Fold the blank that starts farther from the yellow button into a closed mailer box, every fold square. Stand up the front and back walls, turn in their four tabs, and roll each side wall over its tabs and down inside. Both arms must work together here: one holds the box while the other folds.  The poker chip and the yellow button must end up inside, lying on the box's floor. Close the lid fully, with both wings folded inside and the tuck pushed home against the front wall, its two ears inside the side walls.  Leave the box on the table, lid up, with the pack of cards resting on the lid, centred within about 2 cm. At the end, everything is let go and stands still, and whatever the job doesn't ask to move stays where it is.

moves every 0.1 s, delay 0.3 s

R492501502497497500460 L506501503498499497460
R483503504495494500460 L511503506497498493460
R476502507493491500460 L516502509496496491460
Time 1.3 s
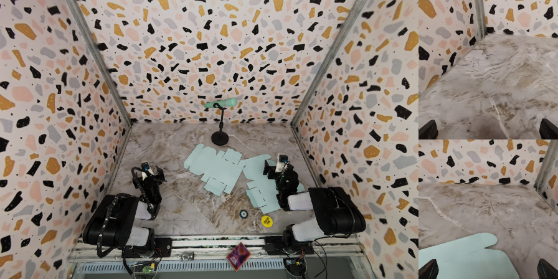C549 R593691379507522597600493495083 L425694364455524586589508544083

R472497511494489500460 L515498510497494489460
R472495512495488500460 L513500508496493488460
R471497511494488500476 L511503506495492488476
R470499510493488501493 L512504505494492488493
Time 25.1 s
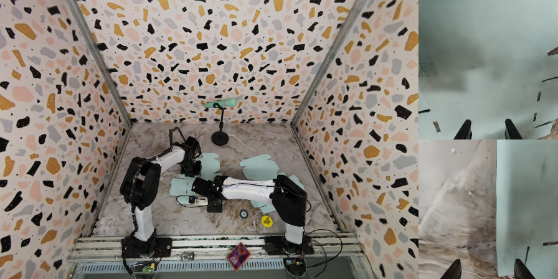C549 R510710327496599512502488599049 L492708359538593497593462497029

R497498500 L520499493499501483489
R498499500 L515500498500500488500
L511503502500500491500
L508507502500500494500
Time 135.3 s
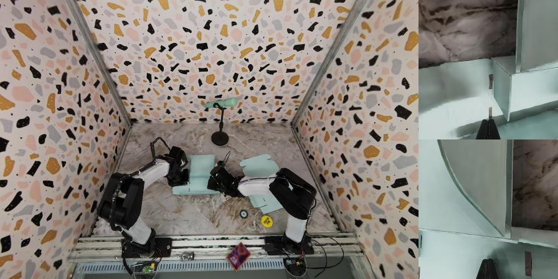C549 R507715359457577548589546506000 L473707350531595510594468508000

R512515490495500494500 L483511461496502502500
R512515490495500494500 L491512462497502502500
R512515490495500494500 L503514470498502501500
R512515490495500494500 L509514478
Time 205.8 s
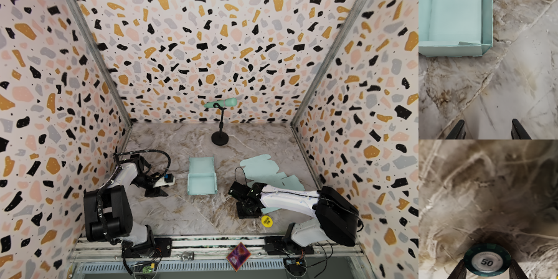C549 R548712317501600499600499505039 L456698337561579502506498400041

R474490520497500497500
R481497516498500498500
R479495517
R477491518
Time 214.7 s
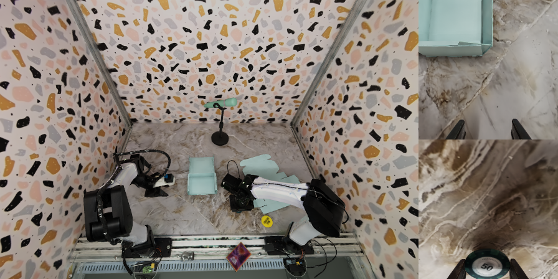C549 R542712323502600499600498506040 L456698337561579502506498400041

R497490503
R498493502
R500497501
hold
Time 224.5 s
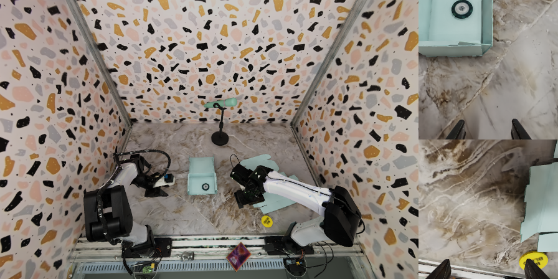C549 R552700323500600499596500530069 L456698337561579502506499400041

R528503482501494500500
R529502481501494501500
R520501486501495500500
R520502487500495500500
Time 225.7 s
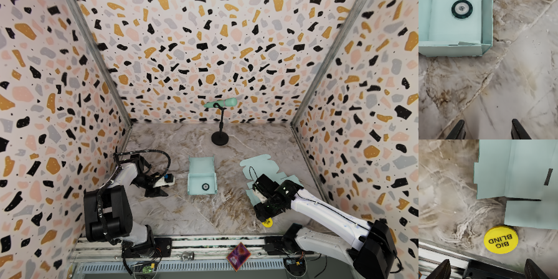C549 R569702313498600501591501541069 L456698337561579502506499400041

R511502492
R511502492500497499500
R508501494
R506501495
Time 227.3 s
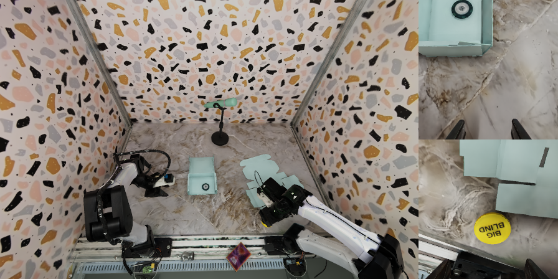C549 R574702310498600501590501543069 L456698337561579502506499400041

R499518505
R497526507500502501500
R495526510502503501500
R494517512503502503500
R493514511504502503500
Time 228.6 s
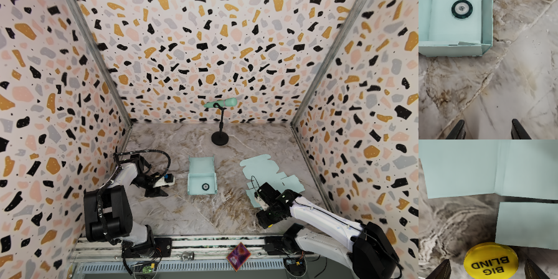C549 R574716311499600500591501542069 L456698337561579502506499400041

R500506499
R500507499
R500506500
R500506500
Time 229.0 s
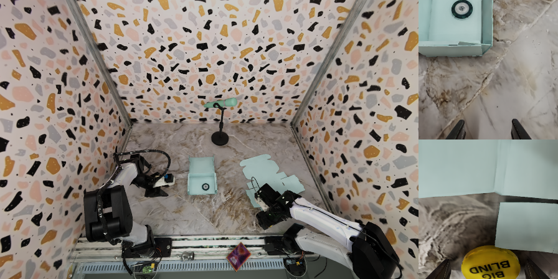C549 R574717310498600501591501542069 L456698337561579502506499400041

R500506500
R500506500
R500506500
R500506500
R500506500
R500506500501501500500
R500506500501501499500
R500506500501501499495
R500506500501501499495
R500506500500501500495
R499505500500501500495
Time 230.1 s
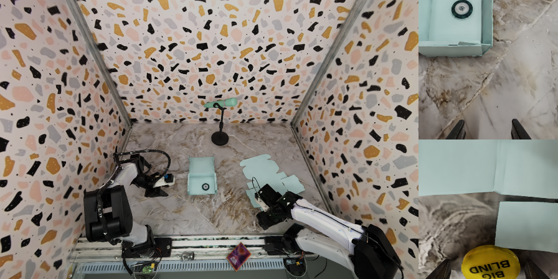C549 R575717310499600502591501542067 L456698337561579502506499400041

R499505500500501500495
R499505500500501500495
R499505499500501501495
R499505499499501501495
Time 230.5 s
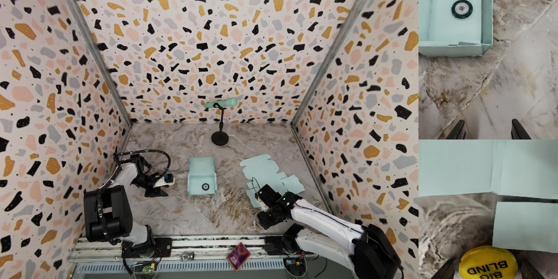C549 R575717310499600502591500542060 L456698337561579502506499400041

R499505499499501500495
R499505499499501500495
R499505499499501500495
R499505498499501500495
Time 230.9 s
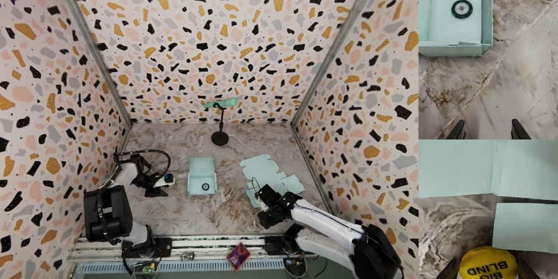C549 R575717311499600503591500542054 L456698337561579502506499400041

R499505498499501500495
R499505499499501500495
R500505499499501500508
R500505499
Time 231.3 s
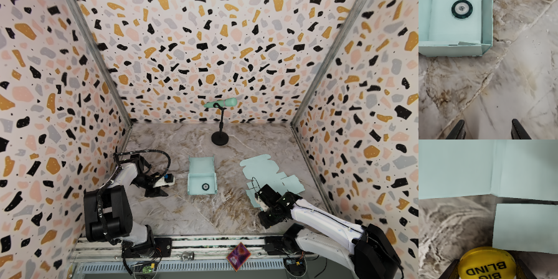C549 R575717311499600503591500542051 L456698337561579502506499400041

R497498502
R494490506
R495479506
R495469505
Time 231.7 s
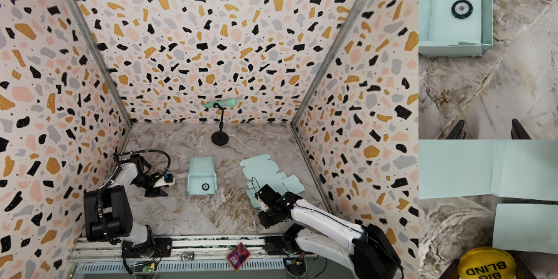C549 R575717311499600503591500542051 L456698337561579502506499400041

R496452504
R498441501
R490454504500502501500
R483473507498503500500
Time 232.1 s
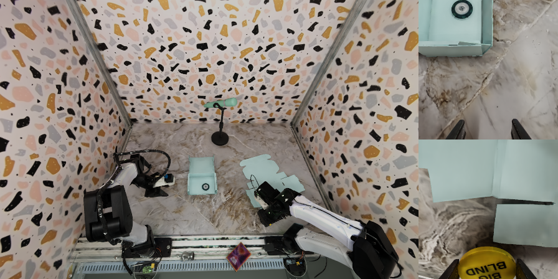C549 R573711312500600502591499541051 L456698337561579502506499400041

R476489510497505499500
R470494515498506500500
R465491521502507503500
R461489525504507505500
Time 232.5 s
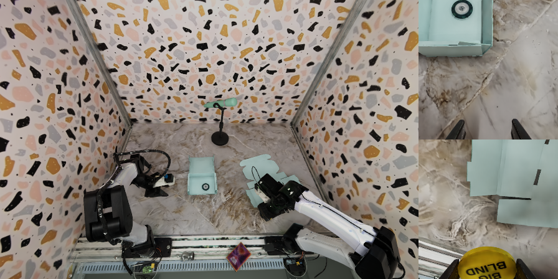C549 R569701314502600499591498541051 L456698337561579502506499400041

R460488526505508506500
R460490526504507505500
R458490526504508506500
R455490528503508505500
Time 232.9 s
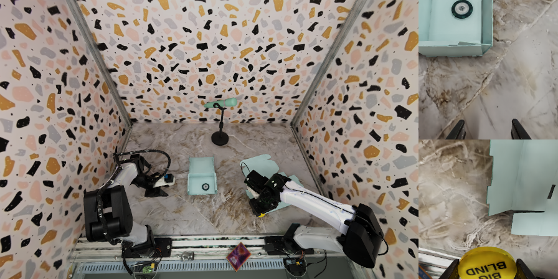C549 R560700319503600499593498537051 L456698337561579502506499400041

R452489529503508506500
R462490523503506505500
R465490520503506505500
R466490518502506505500
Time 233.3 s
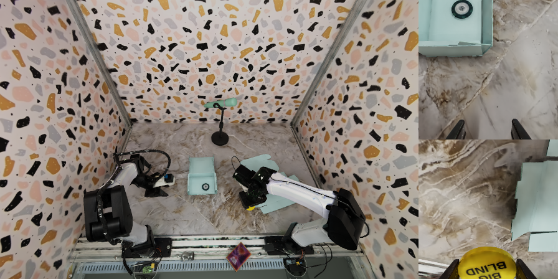C549 R547700327501600500595499532051 L456698337561579502506499400041

R463491521502506504500
R462491521501506504500
R462491521501506504500
R462491520501506504500
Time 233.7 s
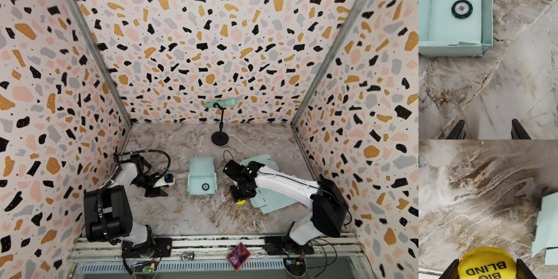C549 R538699333500600502596500527051 L456698337561579502506499400041

R463491519501506504500
R464491518501506503500
R464491518500506503500
R464491518500506503500
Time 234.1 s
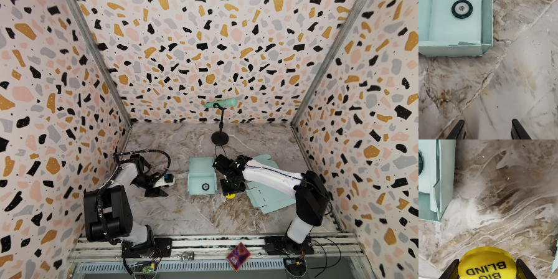C549 R527698340498600503597501523051 L456698337561579502506499400041

R465492518500506503500
R466492517500506502500
R466492516500505502500
R466492516499505502500
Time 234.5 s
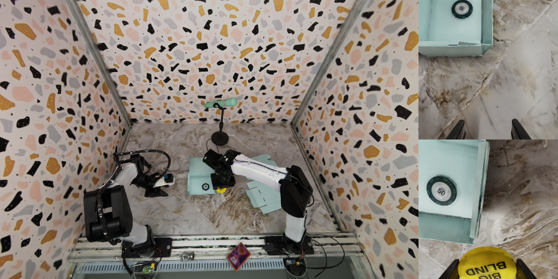C549 R516698346496600504598503518051 L456698337561579502506499400041

R467492516499505502500
R468493516499506502500
R472493513499505501500
R476494509499505501500
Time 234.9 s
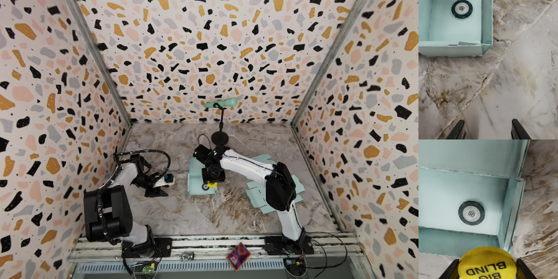C549 R505697352495600505599505515051 L456698337561579502506499400041

R479494507499504500500
R480494507498504500500
R487495504499503500500
R490496503498503500500
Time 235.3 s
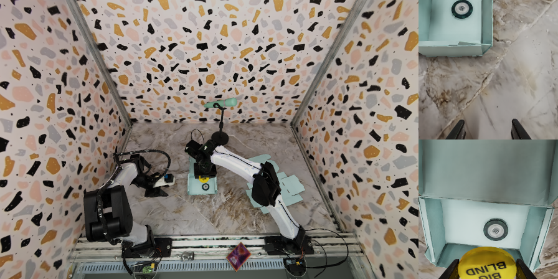C549 R497697357494600505599506511051 L456698337561579502506499400041

R493496501498503499500
R488495504499503501500
R493498500
R500502495497502498500
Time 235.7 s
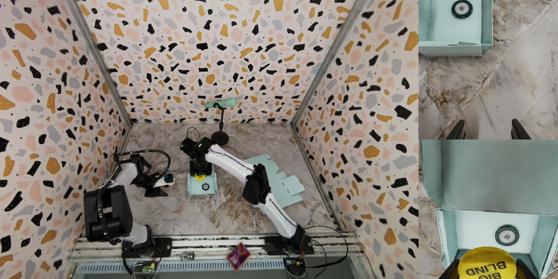C549 R492696360493600505599506509051 L456698337561579502506499400041

R503504493497501498500
R501505494
R499506496
R498506497
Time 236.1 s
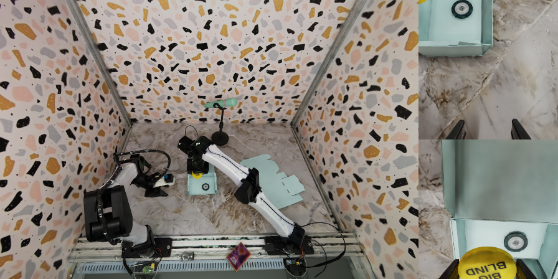C549 R491697361494600505600505508051 L456698337561579502506499400041

R492490501503501506500
R486475505506501510500
R487471505506501510500
R490473503505501508500
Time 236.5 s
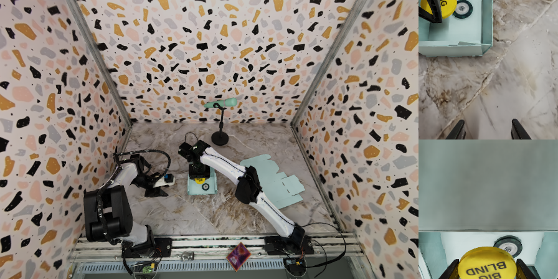C549 R493707359502600499600499507051 L456698337561579502506499400041

R493477501504501506500
R494479500503501505500
R494481500503500505500
R496486500502500504500
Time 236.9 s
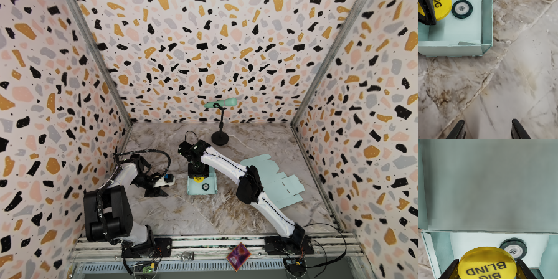C549 R492704360498600502600502507051 L456698337561579502506499400041

R497492501
hold
R501505500
R501506500
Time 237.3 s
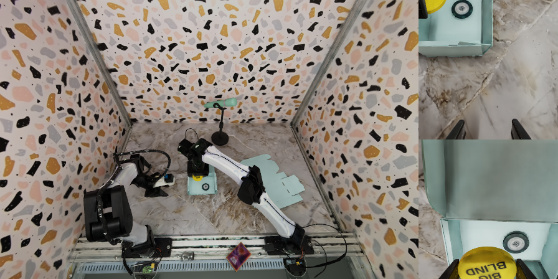C549 R490698360493600505600507507051 L456698337561579502506499400041

R501506500
R501504501
R501504501
R500504500
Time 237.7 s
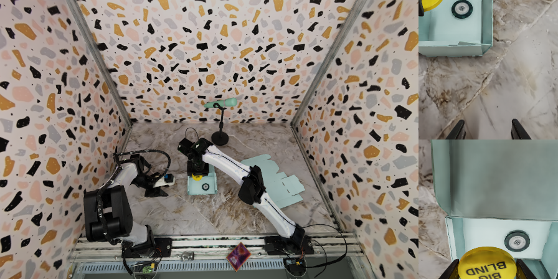C549 R490699360493600505600507507051 L456698337561579502506499400041

R500503500
R500503500
R500503500
R500503500
R500503500
R500503500
R501503500
R501503500
R501502500
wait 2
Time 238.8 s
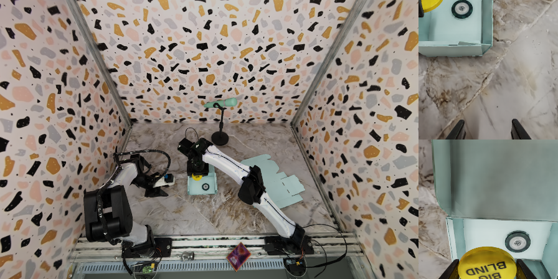C549 R490699360493600505600507507051 L456698337561579502506499400041

hold
hold
hold
R496499501
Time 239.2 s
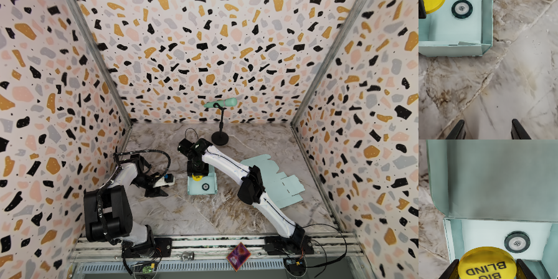C549 R490699360494600504600506507051 L456698337561579502506499400041

R493499502
R494515503499501498500
R500533501496501494500
R506532497495501493500
R504532498495501494500
R502528500497501495500
